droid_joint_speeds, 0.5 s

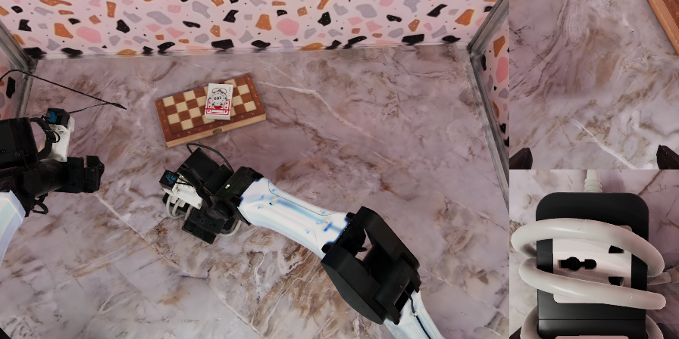R joints 51 130 99 -37 -7 -13, 324 106 24, 17 36 -92, 90 -43 -1, 90. L joints 11 91 64 -32 9 15, 391 351 122, 55 -7 -84, -12 -99 1, 90. Camera 26 -2 877, 42 0 -91, -3 -100 -1

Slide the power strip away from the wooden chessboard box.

[0.00, 0.00, 0.00, 0.00, -0.01, 0.00, 0.02, 0.00, 0.00, 0.00, 0.00, 0.00, 0.00, 0.02]
